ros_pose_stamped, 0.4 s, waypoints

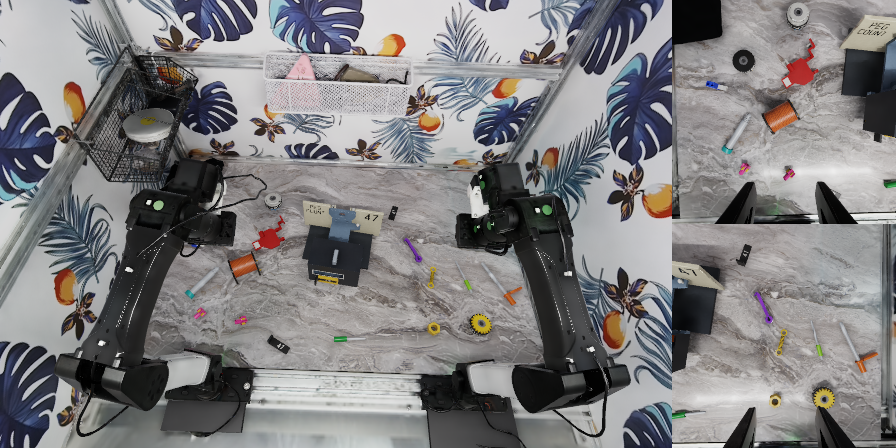R 272 -273 296, 42 0 -91, 0 -100 0, 40. L 262 266 291, 43 -1 -90, -2 -100 0, 41. Camera -144 17 936, 56 0 -83, 3 -100 2
right_pose: {position: {x: 0.2723, y: -0.2730, z: 0.2960}, orientation: {x: 0.976, y: -0.001, z: 0.216, w: 0.001}}
right_gripper: {position: 0.0403}
left_pose: {position: {x: 0.2620, y: 0.2664, z: 0.2906}, orientation: {x: 0.975, y: -0.009, z: 0.220, w: 0.002}}
left_gripper: {position: 0.0407}

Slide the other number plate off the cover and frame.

right_pose: {position: {x: 0.2759, y: -0.1265, z: 0.2248}, orientation: {x: 0.959, y: -0.084, z: 0.270, w: 0.001}}
right_gripper: {position: 0.0255}
left_pose: {position: {x: 0.2539, y: 0.1570, z: 0.1983}, orientation: {x: 0.939, y: -0.009, z: 0.344, w: 0.029}}
left_gripper: {position: 0.0178}
